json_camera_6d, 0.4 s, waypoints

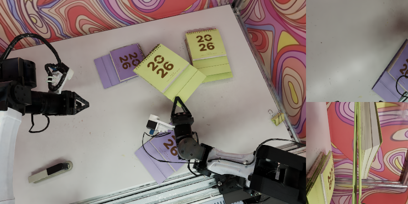R 86 -4 670, -11 -94 32, -4 -32 -95, 7. L -224 9 617, 51 6 86, 86 -7 -51, 35. Camera 790, 0 -29 -96
{"right": {"position": [0.086, -0.004, 0.670], "rotation": [-0.993, 0.118, -0.001, -0.037, -0.321, -0.946], "gripper": 0.007}, "left": {"position": [-0.224, 0.009, 0.617], "rotation": [-0.026, -0.996, 0.085, 0.859, -0.066, -0.508], "gripper": 0.035}}

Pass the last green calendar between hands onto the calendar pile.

{"right": {"position": [0.178, -0.125, 0.719], "rotation": [-0.920, -0.341, 0.195, -0.057, -0.375, -0.925], "gripper": 0.000}, "left": {"position": [-0.224, 0.010, 0.616], "rotation": [-0.026, -0.996, 0.085, 0.859, -0.066, -0.508], "gripper": 0.036}}
